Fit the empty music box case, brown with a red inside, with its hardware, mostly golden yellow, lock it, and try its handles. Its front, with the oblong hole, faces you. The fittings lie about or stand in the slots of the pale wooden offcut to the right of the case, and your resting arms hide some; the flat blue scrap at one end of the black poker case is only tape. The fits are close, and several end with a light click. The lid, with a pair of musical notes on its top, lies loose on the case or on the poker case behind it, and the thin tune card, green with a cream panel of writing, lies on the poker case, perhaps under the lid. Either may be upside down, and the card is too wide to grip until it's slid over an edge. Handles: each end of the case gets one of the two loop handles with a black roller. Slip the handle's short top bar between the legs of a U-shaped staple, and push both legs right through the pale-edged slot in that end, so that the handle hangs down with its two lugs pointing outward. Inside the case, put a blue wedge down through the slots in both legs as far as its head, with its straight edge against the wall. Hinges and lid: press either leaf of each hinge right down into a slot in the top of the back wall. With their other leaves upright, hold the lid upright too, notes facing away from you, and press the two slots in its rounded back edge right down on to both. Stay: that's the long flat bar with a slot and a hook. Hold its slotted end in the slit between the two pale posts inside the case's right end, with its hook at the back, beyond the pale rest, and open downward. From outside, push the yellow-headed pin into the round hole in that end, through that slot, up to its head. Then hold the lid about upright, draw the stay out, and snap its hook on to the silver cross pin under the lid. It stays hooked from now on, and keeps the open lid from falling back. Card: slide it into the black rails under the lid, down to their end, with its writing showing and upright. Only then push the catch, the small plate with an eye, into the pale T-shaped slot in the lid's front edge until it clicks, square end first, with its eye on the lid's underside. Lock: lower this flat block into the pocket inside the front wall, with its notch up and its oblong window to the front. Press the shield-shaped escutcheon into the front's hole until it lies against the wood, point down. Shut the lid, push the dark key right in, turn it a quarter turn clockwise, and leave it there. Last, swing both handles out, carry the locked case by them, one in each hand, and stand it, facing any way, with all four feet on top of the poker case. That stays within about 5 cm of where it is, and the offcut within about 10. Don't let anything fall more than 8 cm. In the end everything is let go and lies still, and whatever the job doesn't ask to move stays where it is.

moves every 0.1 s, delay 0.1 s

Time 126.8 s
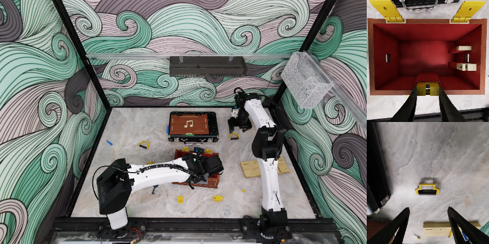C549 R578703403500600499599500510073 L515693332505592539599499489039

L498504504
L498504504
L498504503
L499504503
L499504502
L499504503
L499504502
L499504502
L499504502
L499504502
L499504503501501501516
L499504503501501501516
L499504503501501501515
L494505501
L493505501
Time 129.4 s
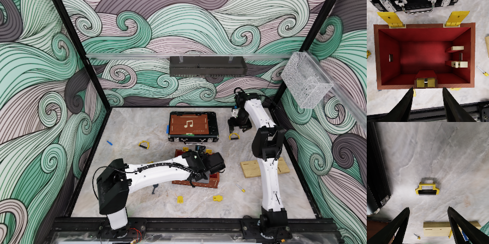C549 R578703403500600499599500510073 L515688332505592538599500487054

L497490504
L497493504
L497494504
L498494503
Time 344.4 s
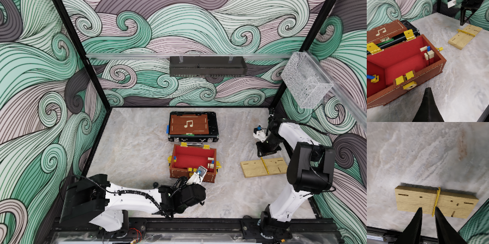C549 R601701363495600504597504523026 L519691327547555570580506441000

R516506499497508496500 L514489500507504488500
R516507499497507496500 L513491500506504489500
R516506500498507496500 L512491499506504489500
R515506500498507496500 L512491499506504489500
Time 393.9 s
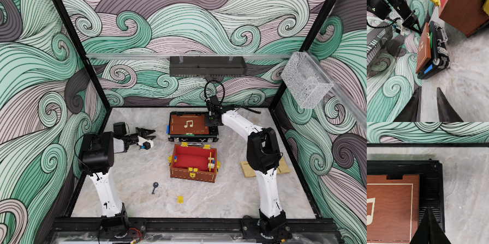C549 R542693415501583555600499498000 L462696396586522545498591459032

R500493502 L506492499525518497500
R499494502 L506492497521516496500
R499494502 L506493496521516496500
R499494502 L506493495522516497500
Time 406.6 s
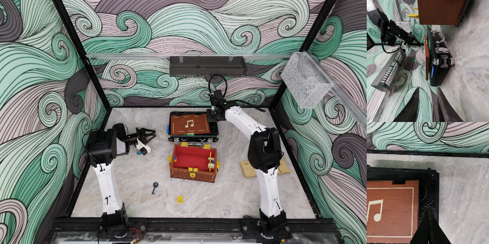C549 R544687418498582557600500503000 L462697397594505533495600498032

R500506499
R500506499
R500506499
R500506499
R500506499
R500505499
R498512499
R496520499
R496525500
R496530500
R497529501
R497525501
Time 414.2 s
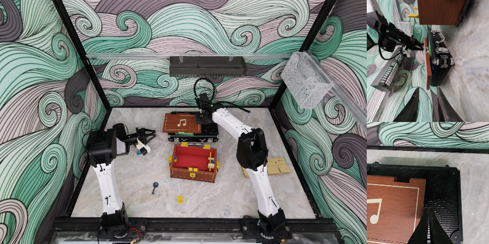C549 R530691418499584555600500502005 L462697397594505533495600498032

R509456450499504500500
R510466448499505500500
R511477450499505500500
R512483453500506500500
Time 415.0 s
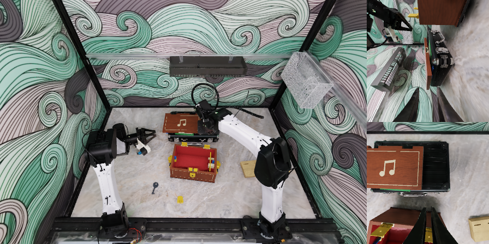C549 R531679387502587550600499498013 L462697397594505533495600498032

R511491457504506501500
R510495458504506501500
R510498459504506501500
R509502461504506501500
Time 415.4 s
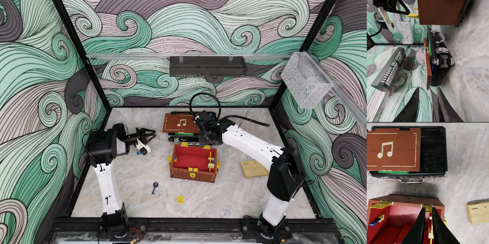C549 R532680372504587549600498496014 L462697397594505533495600498032

R510505465505507501500
R510507469505507501500
R510503481505506501500
R509503488506506502500
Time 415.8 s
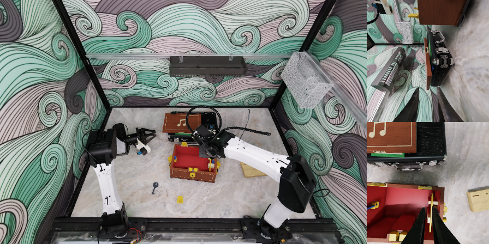C549 R532684359506587549600497493014 L462697397594505533495600498032

R508505493506506502500
R508507493505505501500
R507505494505504501500
R507500498505503502500
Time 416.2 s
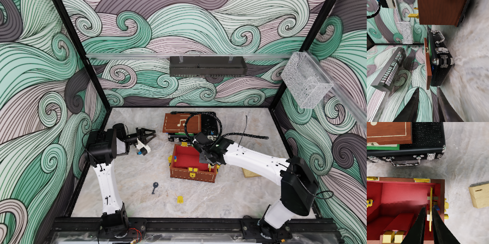C549 R533689356507586550599497490014 L462697397594505533495600498032

R508499501505503501500
R508498504505502501500
R508499505504502501500
R509502504504502500500
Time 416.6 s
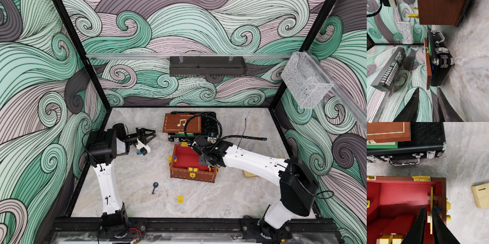C549 R532691355507586551599498489014 L462697397594505533495600498032

R510503505503502500500
R510503504503502500500
R510501504503502499500
R510499503502502499500
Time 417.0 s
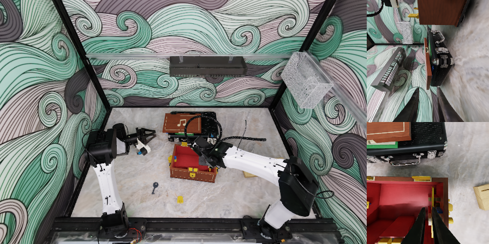C549 R532692356506585552599500489014 L462697397594505533495600498032

R510498503502502499500
R511499503
R511499503
R510498502
R506496501
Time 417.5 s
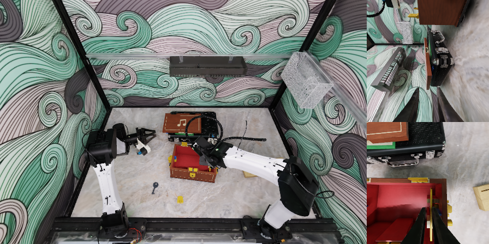C549 R534693356508585552599499487014 L462697397594505533495600498032

R502495501
R501496500
hold
hold
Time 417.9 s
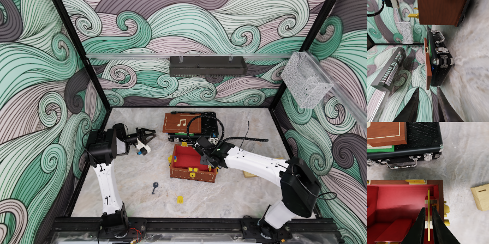C549 R535692357508584553599499487014 L462697397594505533495600497033

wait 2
R499490497501499500500
R498480495
R498483493502499500500
R498490493503500501500
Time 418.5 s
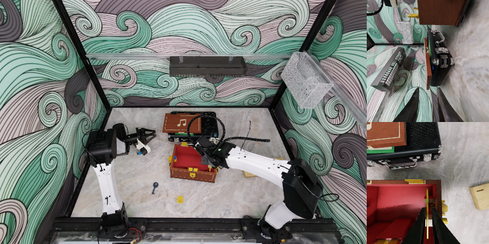C549 R535690356508584554599500486014 L462697397594505533495600497033

R497496494
R499503497
R499506501
R499507503
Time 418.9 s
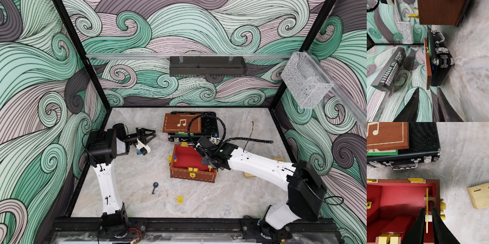C549 R535688355507583556599500487014 L462697397594505533495600497033

R499508504
R498507503
R498506503
R498505502
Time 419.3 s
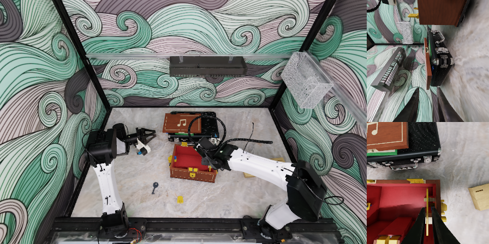C549 R535689356507582557599501487014 L462697397594505533495600497033

R498505501
R498505501
R499505500
R499505500
R499504500
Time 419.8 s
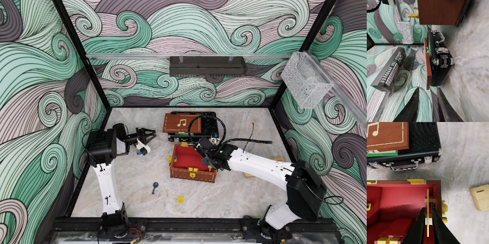C549 R535689356506582557599501487014 L462697397594505533495600497033

R499503500
hold
hold
hold
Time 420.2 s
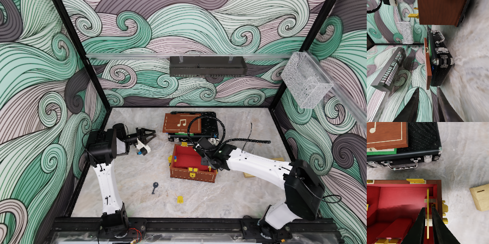C549 R535690356507582556599500487014 L462697397594505533495600497033

R500504502
R500507505
R500510507
R500511506
R499510505500500500500
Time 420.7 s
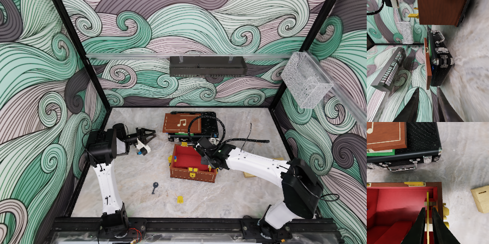C549 R535692358508582556599500486014 L462697397594505533495600497033

R499509504
R499508504
R500508504
R500506503
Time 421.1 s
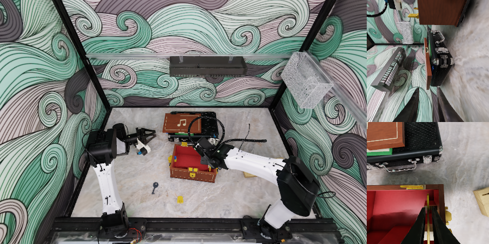C549 R535695359508582557599500485014 L462697397594505533495600497033

R499504502
R499503500
R499502499
R499502499
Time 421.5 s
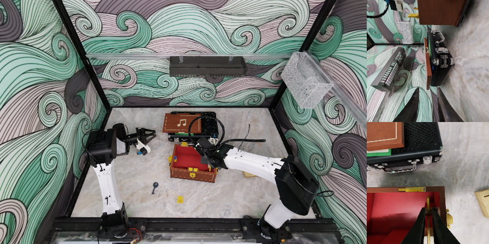C549 R535695360508582557599501485014 L462697397594505533495600497033

R500503498
R500502498
R500502499
hold
hold
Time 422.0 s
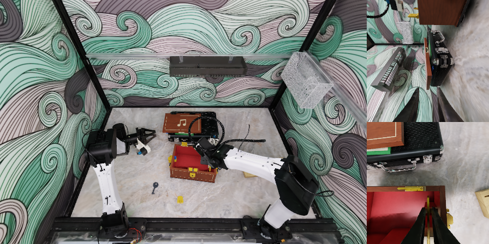C549 R535696360508582557599500486014 L462697397594505533495600497033

hold
R500500500501500500486 L496496508499503499506
R500500500501500500486 L493493515498505498506
R499497501506500499500 L498499517499505498500
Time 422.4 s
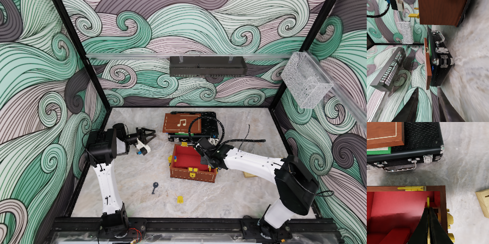C549 R535696360507582556599501486004 L462697398595505532496600497036

R499493502511500498500 L504509512499505498500
R500491502516501497500 L514514505498504499500
R500490502519501497500 L521509505498503499500
R500489502520501497498 L524498507
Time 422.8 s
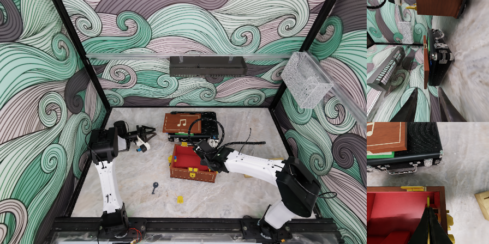C549 R535695360508577564599500487003 L462700402596504529497600494038

R501488502520501498498 L522494510
R501488503519502498498 L514495511
R501487503520502498498 L508497510502497500500
R501486503520502497498 L505498509501497500500
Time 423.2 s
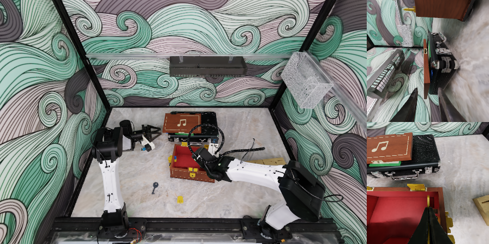C549 R535693360510564577599500487003 L469699402597504526497600495038

R501485503521502498498 L505498507
R501485502521502498498 L504499506
R501484501521502499498 L503499506
R501484500521502499498 L502500505
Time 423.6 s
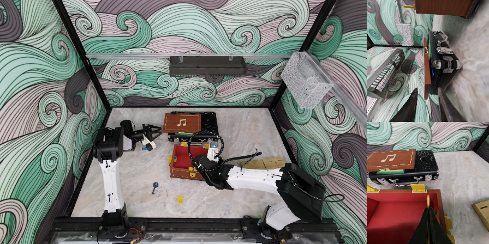C549 R535690360511548587599499488003 L470699403596504527497600495038

R501483499520502499498 L502500505
R500482498521503499498 L502499505
R500482498521503498498 L502499504
R500482497522504498498 L501498503
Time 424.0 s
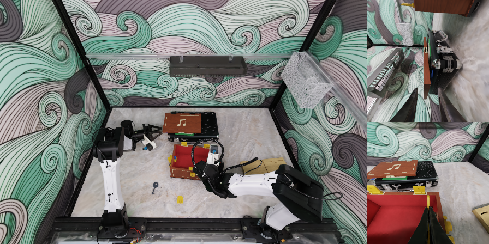C549 R535688359511531594599499489003 L470699404596504528497600495038

R500482496522503499498 L501499502
R500482495522503500498
R500482494521502501498
R500483495515502502498
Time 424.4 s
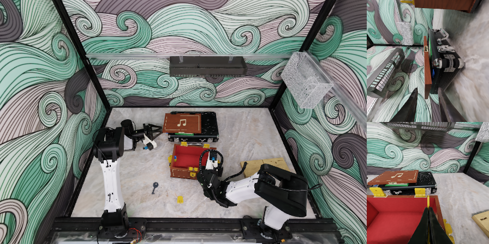C549 R535686357513511599599498487003 L470699404596504528497600496038

R499485497509501502498
R500488498505500501498
R499490498503500502498
R499494498
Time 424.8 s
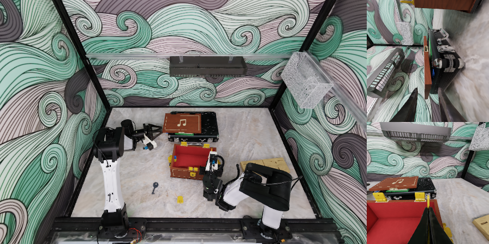C549 R535684357514502599599498486003 L470699404596504528497600496038

R499494498
R499495499
R499495499
R499496499
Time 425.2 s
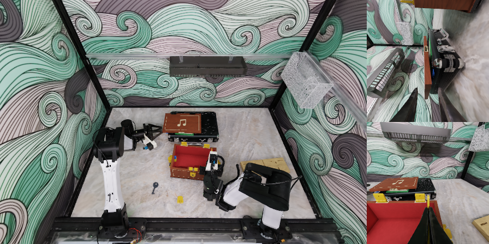C549 R535683356514502599599499486003 L470699404596504528497600496038

R499497499
R499498499
R499498499
R499498500
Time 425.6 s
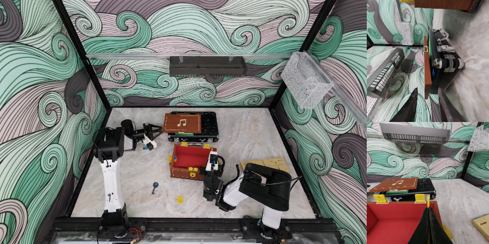C549 R535683356515501599599499485003 L470699404596504528497600496038

R499498500
R499498500
hold
hold
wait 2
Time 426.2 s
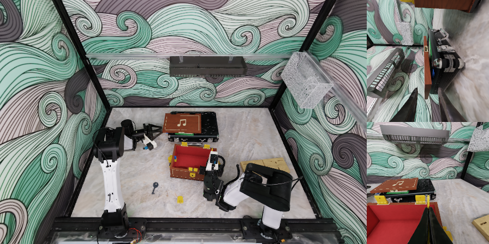C549 R535682356515501599599500485003 L471699404596504528497600496038

hold
L506500502
L510500503
L513500504
L509500504
L507499505
L505499505
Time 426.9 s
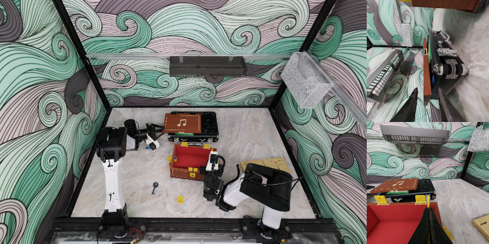C549 R535682356515501599599500485003 L475699405596504526497600496038

L506499505501499500500
L508499505
L508499505
L505499504
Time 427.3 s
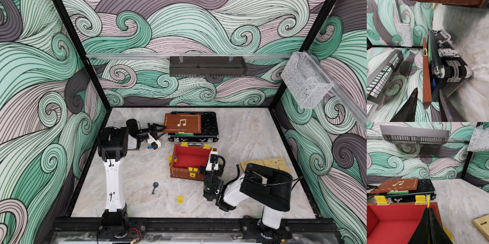C549 R535682356515501599599500485003 L477699406596504526497600496038

L502499503
L500499503
L499499503
L499499502
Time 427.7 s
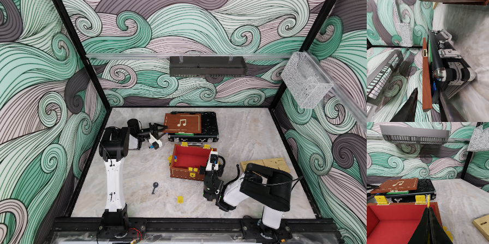C549 R535682356515501599599500485003 L478699406596504527497600496038

L499499502
hold
hold
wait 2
L500500500500500500462
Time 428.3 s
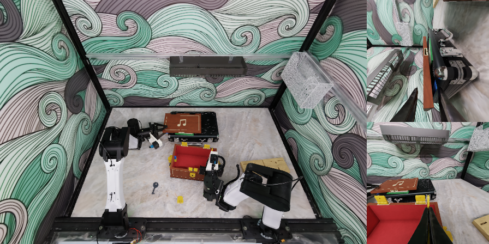C549 R535682356515501599599500485003 L478699407596504527497600496038

L500500500500500500462
L500500500500500500483
L500508497495500500489
L500508497495500500489
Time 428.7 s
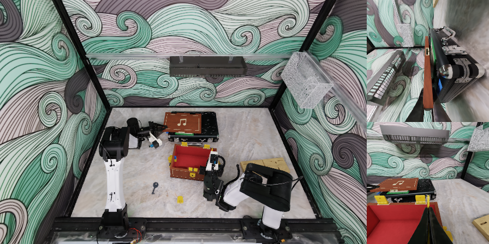C549 R535682356515501599599500485003 L478697407596502527497600501012

L500508497495500500489
L500501497496500500490
L500494497496500500490
L500486497496500500490
L500479497496500499490
L500468498498500498490
L500459498501500496490
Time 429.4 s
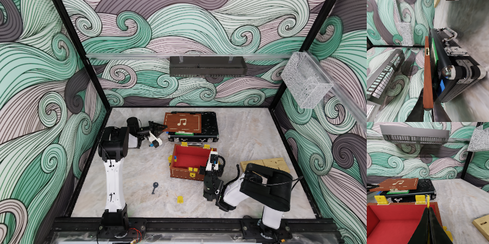C549 R535682356515501599599500485003 L478696407596504528497600496012

L500449498504500495490
L500439499508500494490
L500443499511501495490
L500447500515501497490
